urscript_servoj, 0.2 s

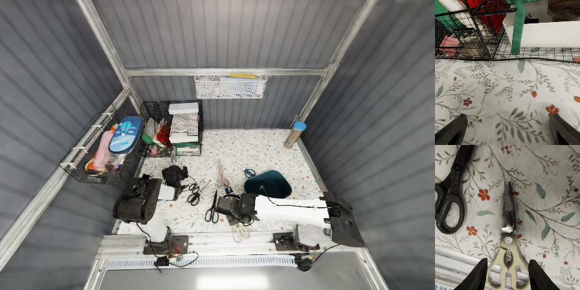R joints 73 93 64 -55 9 53, 107 -21 70, 16 6 -99, 34 -94 0, 45. L joints -5 100 25 45 -20 0, 391 322 33, 84 26 -47, 21 -96 -17, 90. Camera -51 59 798, 63 -1 -77, -2 -100 -1
servoj([1.2763, 1.6291, 1.1160, -0.9534, 0.1530, 0.9279]) # right
rq_move(128) # right
servoj([-0.0934, 1.7378, 0.4281, 0.7925, -0.3526, 0.0045]) # left
rq_move(0) # left

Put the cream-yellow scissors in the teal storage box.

servoj([1.2750, 1.6521, 1.0672, -0.8756, 0.1511, 0.9123]) # right
rq_move(125) # right
